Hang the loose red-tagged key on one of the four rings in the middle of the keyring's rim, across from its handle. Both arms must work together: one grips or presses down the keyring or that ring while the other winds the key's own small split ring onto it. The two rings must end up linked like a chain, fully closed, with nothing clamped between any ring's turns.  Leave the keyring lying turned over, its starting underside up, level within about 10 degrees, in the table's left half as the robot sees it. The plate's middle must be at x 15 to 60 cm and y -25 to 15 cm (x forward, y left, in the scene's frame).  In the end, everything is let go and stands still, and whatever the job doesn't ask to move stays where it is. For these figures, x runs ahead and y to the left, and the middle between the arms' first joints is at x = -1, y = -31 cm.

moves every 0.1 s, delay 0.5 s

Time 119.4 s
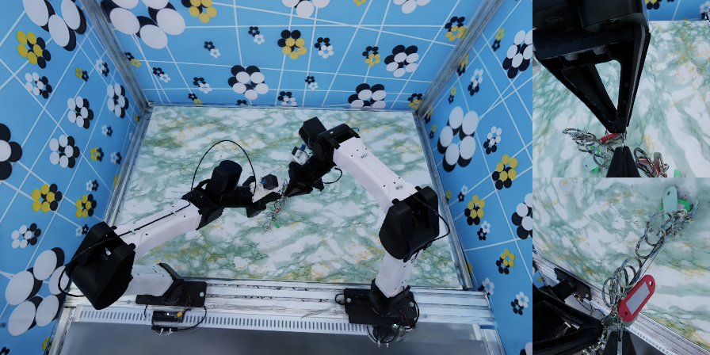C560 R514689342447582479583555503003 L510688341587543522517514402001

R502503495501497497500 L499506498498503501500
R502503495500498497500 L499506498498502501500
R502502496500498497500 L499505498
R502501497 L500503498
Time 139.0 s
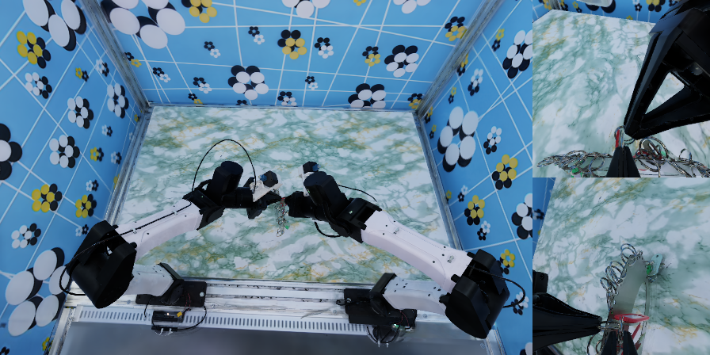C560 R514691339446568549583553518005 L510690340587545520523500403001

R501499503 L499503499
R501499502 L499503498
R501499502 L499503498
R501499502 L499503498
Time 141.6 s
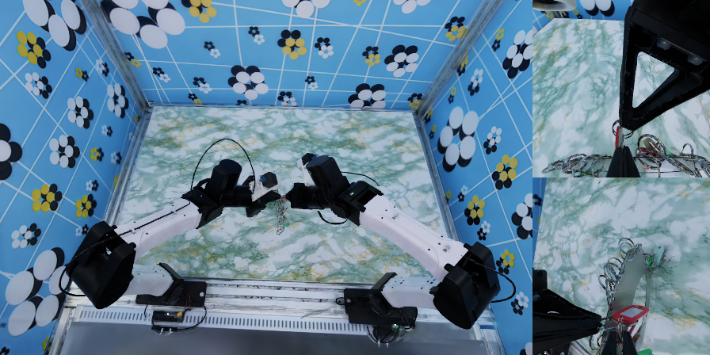C560 R515688341443576533582554517004 L509689341587544521518510402001

R506509483481489495500 L505504493514514504500
R507508482485493496500 L506504493508511502500
R507507483488496497500 L506503493504509500500
R506506486490497498500 L506502495502507500500
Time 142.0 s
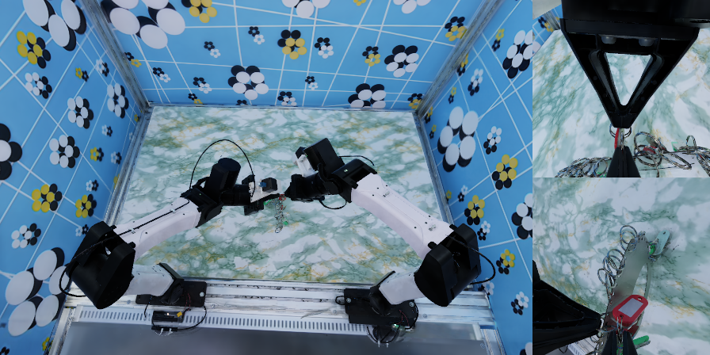C560 R514688342444582511582553519004 L508689341587545520507530405001

R505506487490498498500 L505502496501505500500
R505506488491498498500 L505502497501504500500
R504506489492499498500 L504502497
R503505490493499499500 L503501498
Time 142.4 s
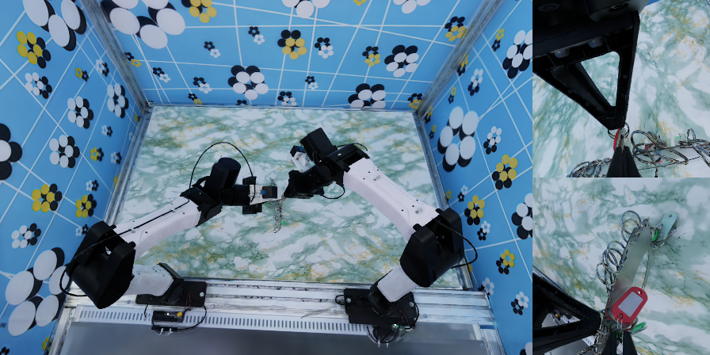C560 R514689341445584502582553521004 L508689341587546518499537407001

R502503492495499499500 L502499499
R501502493496499499500 L502499500
R501502495 L501498501
R500502496 L501498502
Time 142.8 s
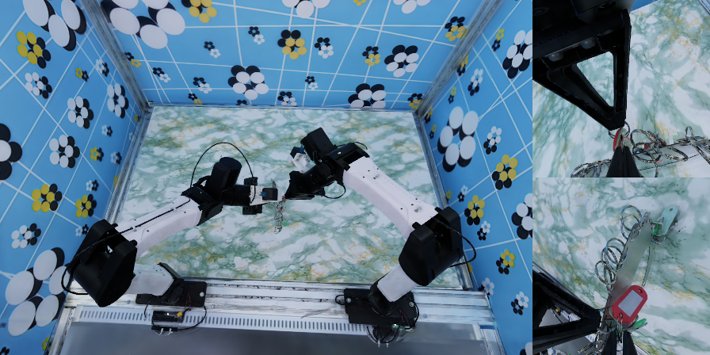C560 R515689340446584498582554520004 L509690340588546515496538407001

R500502497 L500498503
R500502498 L500498503
R500501499 L500498503
L500498503
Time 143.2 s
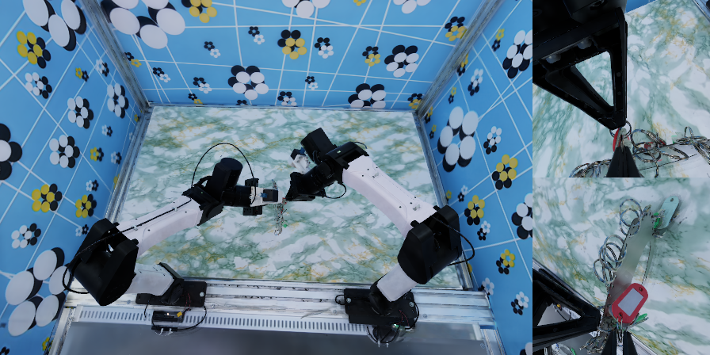C560 R515690339446584495582554518004 L510690339588546513494537407001

L500498503
L500498502
L500498502
L501498502
L501498502
L500498502
L500498501
L500498501
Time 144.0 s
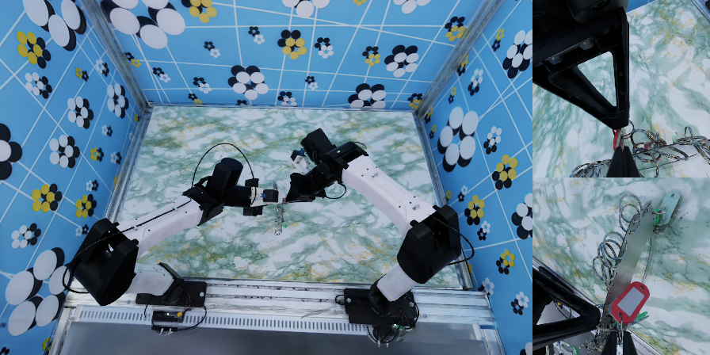C560 R515690338446584494582554518004 L510690339588546513494538408001

hold
R500501500498499499500 L500499501506503501500
R499502500495497498500 L500499501511507502500
R499502500493495498500 L500499500516510503500
R499502498491494498500 L501499499518512504500
R500501497491494499500 L501497498519514504500
R500500497491494499500 L501497497519515505500
R500499497494495500500 L501496496514512503500
R500500495496497500500 L501496495508509502500
R501500495497498500500 L502497495503507501500
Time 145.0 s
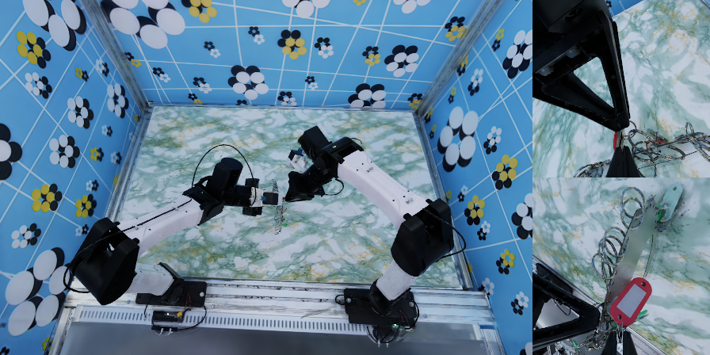C560 R515691339449585487583553518004 L509691340587546514489548413001

R501500495 L502496495501505500500
R501500496 L501496495499504500500
R500500496 L501496495499504500500
R500500497 L501497496499503500500
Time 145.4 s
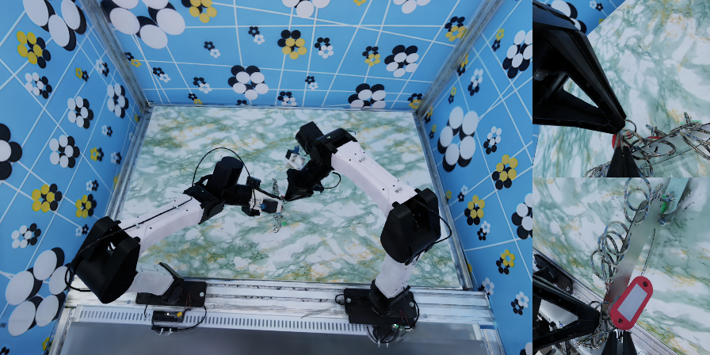C560 R515691339450584480583553518004 L509691340587547514479561424001

L501497497
L501498498
L501498499
L501498500
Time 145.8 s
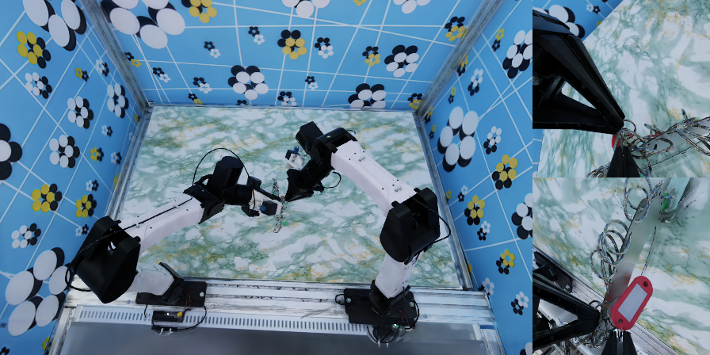C560 R515691339450584478583553518004 L509691340587548512477562425001

L501498500
L501498500
hold
hold
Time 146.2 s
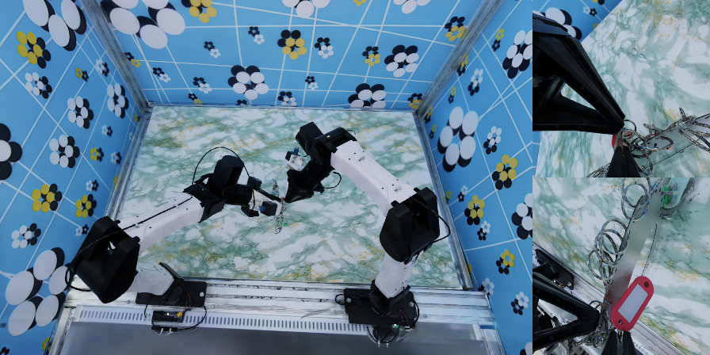C560 R515691338450584477582554517004 L509691339587548510475561425001

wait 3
R501500502
R501499503
R501499502501500500514
R500499501501500500506
R500498502
R498498504503500502500 L500504496
R497498505503500502500 L499508494497501501500
R497498505503500502500 L498508494496501501500
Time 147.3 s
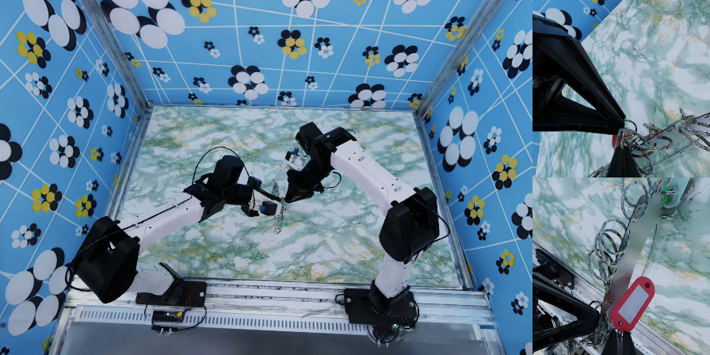C560 R515691338451584476583553517011 L510690340588547511476562426001

R497498505503500502500 L498508494496501501500
R497497505504501502500 L498508494490496500500
R498497505505501502500 L498508495484492498500
R499497505505502502500 L498507496479489497500
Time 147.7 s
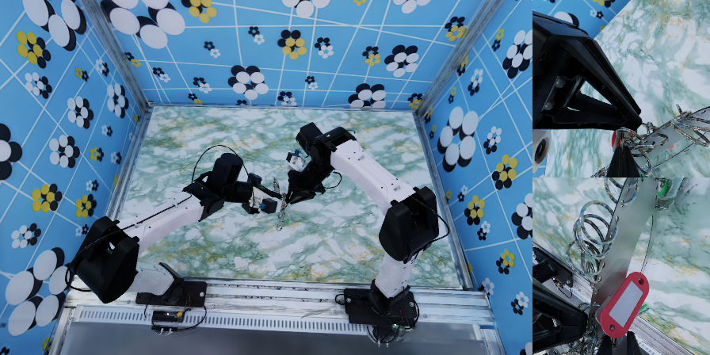C560 R516691337452584475583553516010 L510688341588545512477564427001

R500496505505503502500 L498505497477486495500
R499495505506503502500 L499502499477485495500
R499493505507504502500 L499501500477484494500
R499493504506504502500 L499499501478483494500
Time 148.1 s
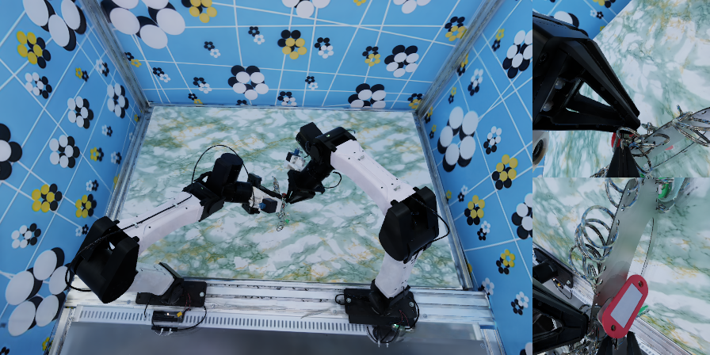C560 R516691338451584476583553517010 L510689340588546512479560423001

R500493504506504502500 L499498501478483494500
R501494503505504502500 L499497501479483494500
R502494502504504501500 L499496502479482494500
R502494502504504501500 L498497503479482494500
